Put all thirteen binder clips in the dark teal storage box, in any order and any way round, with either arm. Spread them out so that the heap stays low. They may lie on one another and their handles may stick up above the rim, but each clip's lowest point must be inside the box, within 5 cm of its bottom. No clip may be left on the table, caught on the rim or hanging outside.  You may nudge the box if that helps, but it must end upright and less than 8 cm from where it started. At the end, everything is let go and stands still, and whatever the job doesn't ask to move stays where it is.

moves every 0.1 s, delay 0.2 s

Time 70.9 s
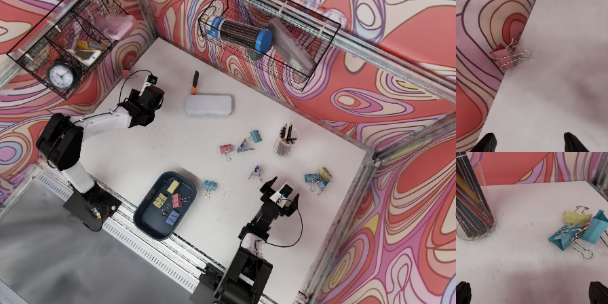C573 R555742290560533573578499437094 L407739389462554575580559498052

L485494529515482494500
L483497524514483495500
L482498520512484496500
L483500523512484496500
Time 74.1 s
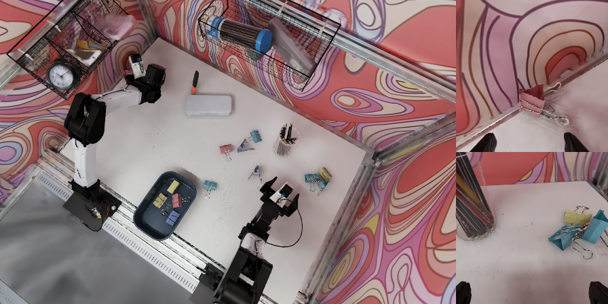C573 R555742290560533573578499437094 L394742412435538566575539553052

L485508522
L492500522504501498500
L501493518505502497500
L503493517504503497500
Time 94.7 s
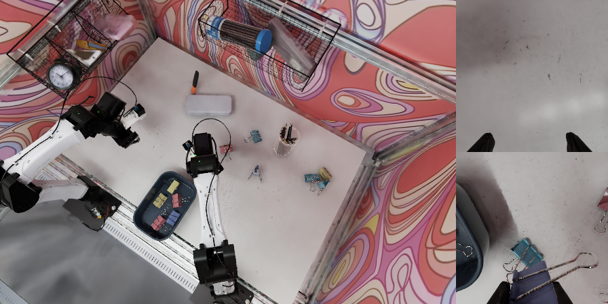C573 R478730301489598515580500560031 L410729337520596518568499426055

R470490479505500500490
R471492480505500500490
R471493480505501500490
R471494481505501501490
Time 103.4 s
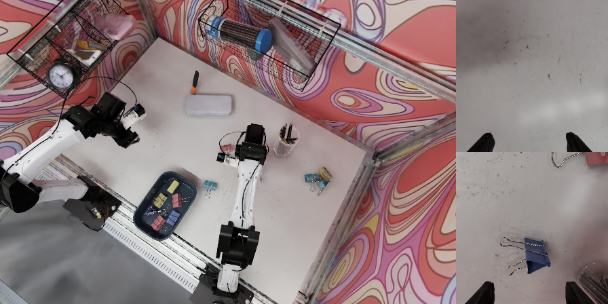C573 R520734308507599508521491597056 L410729337520596518568499426056

R512507499495498500500
R511506500495498500500
R510506500495498500500
R510506500495498499500
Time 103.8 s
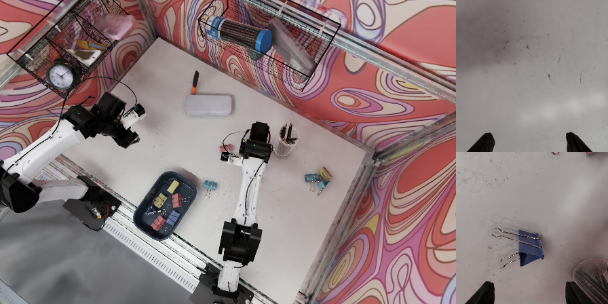C573 R524734309508599508519491598056 L410729337520596518568499426056

R507507498495499500500
R505507497495500500500
R504507496496500501500
R503507497496501501500
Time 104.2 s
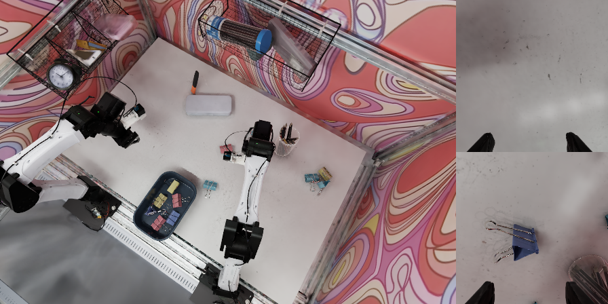C573 R526734310509599507517491598056 L410729337520596518568499426056

R503507497496501501500
R502507497496501501500
R502506497496501501500
R501504497
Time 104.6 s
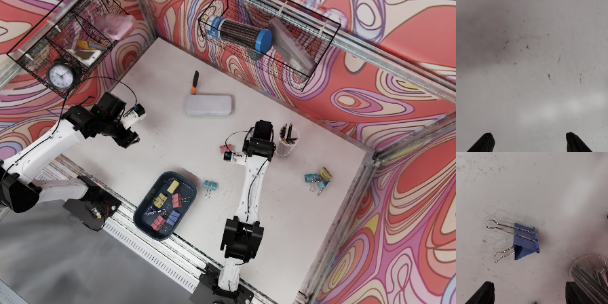C573 R526735310509599506517492598056 L410729337520596518568499426056

hold
hold
hold
hold
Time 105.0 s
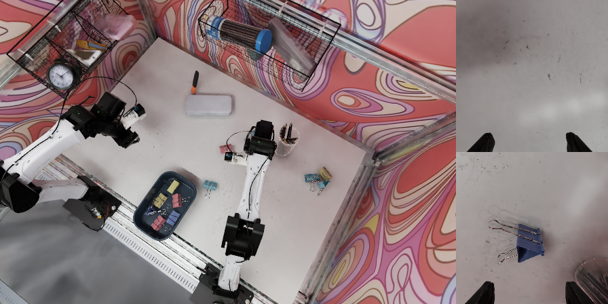C573 R527736309508600503517496598056 L410729337520596518568499426056

hold
R501511502500499500500
R502522504499497500500
R502522503
R502528502497497500500
R502527501498497500500
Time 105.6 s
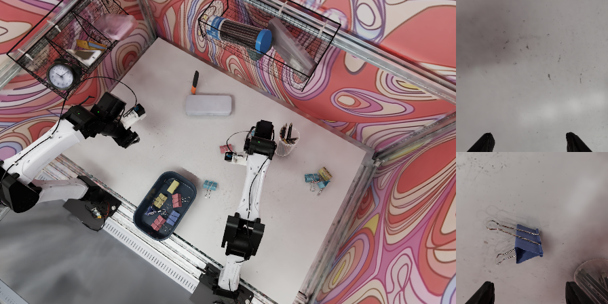C573 R527738310508600503516496599056 L410729337520596518568499426056

R502526501498497500500
R501520500498497500500
R502518500
R501516500
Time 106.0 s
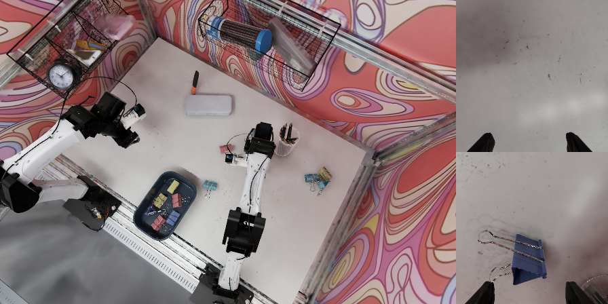C573 R527744310508600501514498599056 L410729337520596518568499426056

R501517499
R501516499
R501517498
R501517498
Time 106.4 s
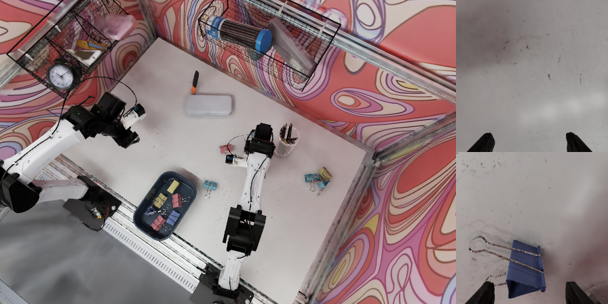C573 R527747310508600501514498599056 L410729337520596518568499426056

R501516498
R501513499
R501510498
R501509498
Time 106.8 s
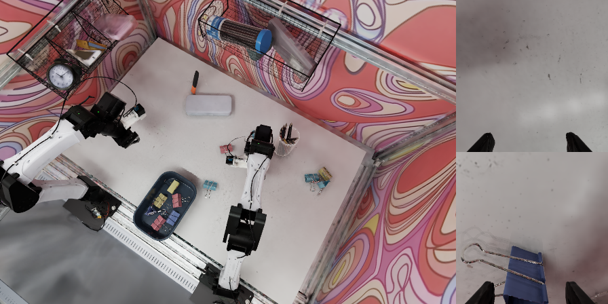C573 R528750310508600501513498599056 L410729337520596518568499426056

R500508497
R500508497
R499508496
R500507497
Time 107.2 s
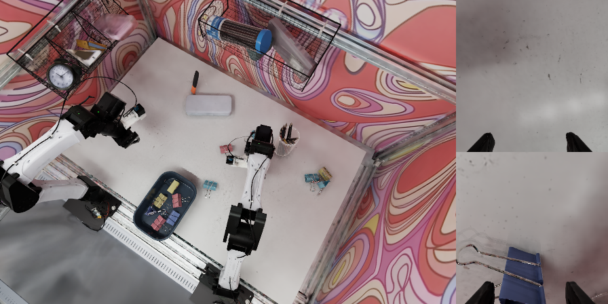C573 R528751311508600501513498599056 L410729337520596518568499426056

R500504498
R500501500500499500460
R500500500500500500460
R500500500500500500462
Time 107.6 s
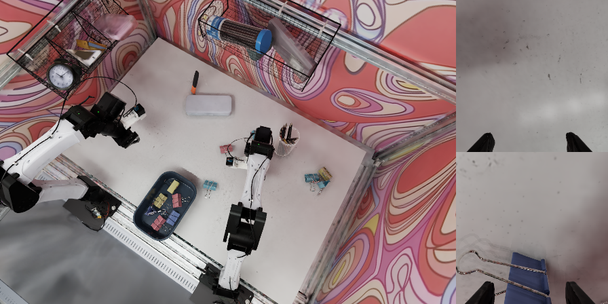C573 R528752310508600500513499599048 L410729337520596518568499426056

R500500499500500500471
R500500499500500500471
R500500499500500500471
hold
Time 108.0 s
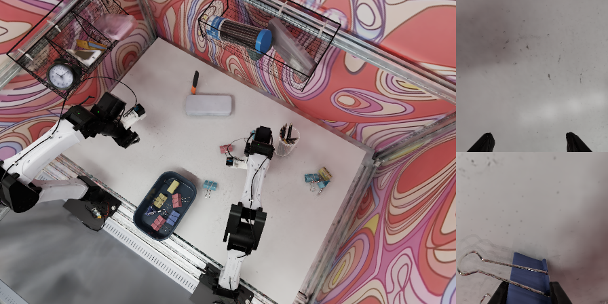C573 R528752310508600500512499599030 L410729337520596518568499426056

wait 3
R499483499
R499466499
R492453496
R485445495501499500490
R474451487
R465454482500499501490
R457459482
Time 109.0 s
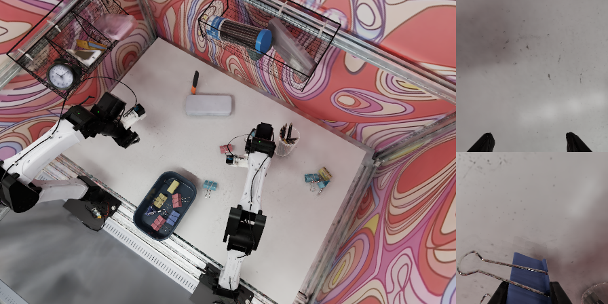C573 R527745309507600498512501599030 L410729337520596518568499426056

R455468480502500502490
R455476478
R456480479501501502490
R456480482502501503490
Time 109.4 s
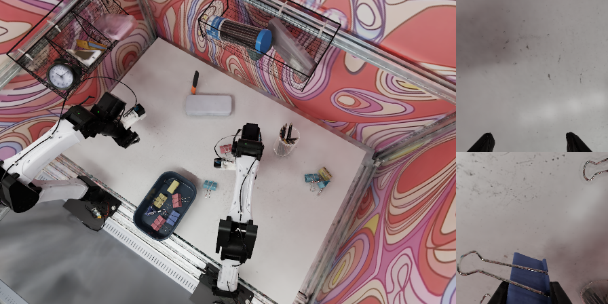C573 R516737304507600498509501600030 L410729337520596518568499426056

R455479483503501503490
R455479483503502503490
R454479482503502503490
R454480482503502504490
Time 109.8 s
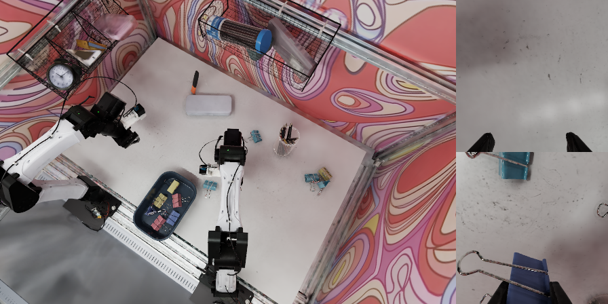C573 R502734297507600497506503600030 L410729337520596518568499426056

R454481481502502504490
R454482482502503504490
R454482482502503504490
R454483482502503505490
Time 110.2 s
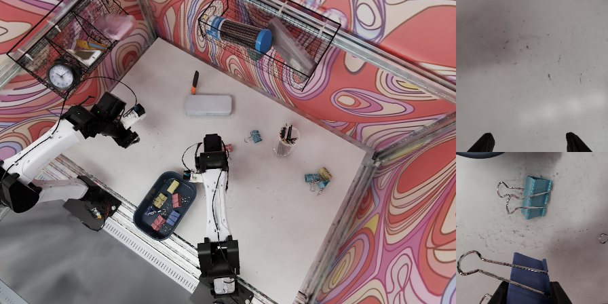C573 R491732293506600498504502600030 L410729337520596518568499426056

R454482481502503505490
R454482481502503505490
R454482481501503504490
R454482482501503504490
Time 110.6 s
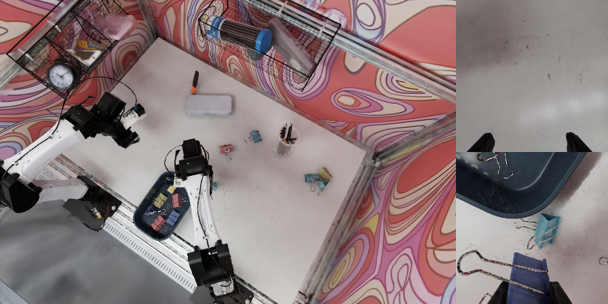C573 R477730289505600498503502600030 L410729337520596518568499426056

R454481483501503505490
R454481485502503505490
R453483487502503506490
R454491487502503505490
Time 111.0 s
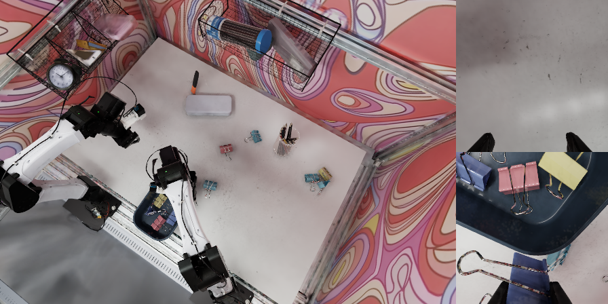C573 R464729284504600497501503600030 L410729337520596518568499426056

R454499487501503505490
R460512490500503505490
R466523494500503505490
R477530497500503504490
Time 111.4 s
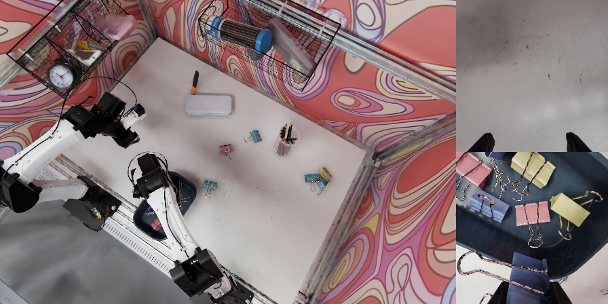C573 R452728279503600499500501600030 L410729337520596518568499426056

R483530500501503504490
R485524503502503505490
R485513504503502505490
R485509504503501505490
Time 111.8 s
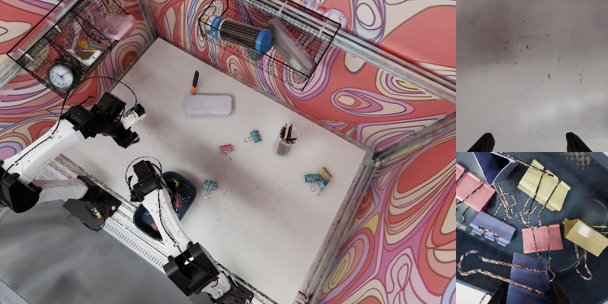C573 R448739277503600497501503600030 L410729337520596518568499426056

R486508503502501504490
R488510501501501504490
R489509500501501504490
R488508500501501504490
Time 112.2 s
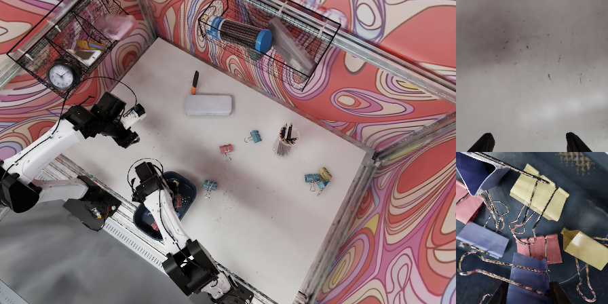C573 R447743278502600498502502600030 L410729337520596518568499426056

R488507501501501504490
R487506502501501504490
R488507501501501503490
R488504500501501503490
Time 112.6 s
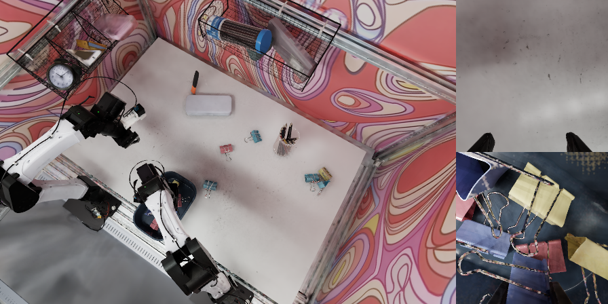C573 R448746278502600498502502600030 L410729337520596518568499426056

R489502500501501503490
R489500501501501503490
R489499501501501503490
R489499501501501503490
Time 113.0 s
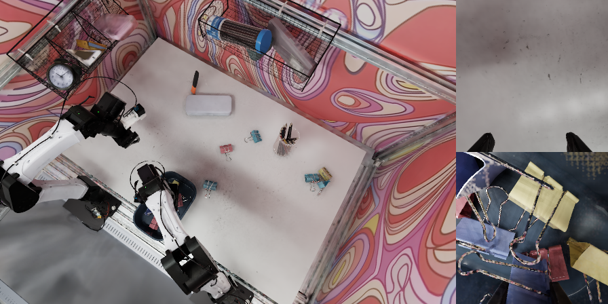C573 R447748278501600498502502600030 L410729337520596518568499426056

R489499500501501503490
R490499500500501503514
R493499500500501503512
R496498501500500502511
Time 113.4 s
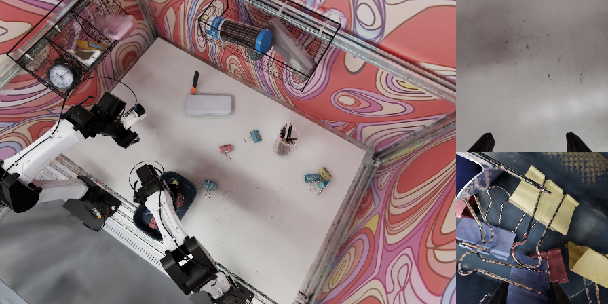C573 R446748278501600499502501600030 L410729337520596518568499426056

R498497501
R499497500
R500497500
R500497501
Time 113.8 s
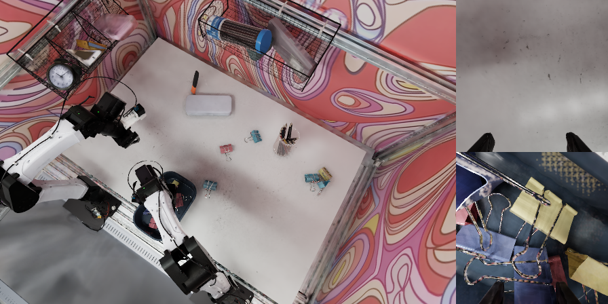C573 R445748278499600499503501600041 L410729337520596518568499426056

R500497500
R500497500
hold
hold
hold
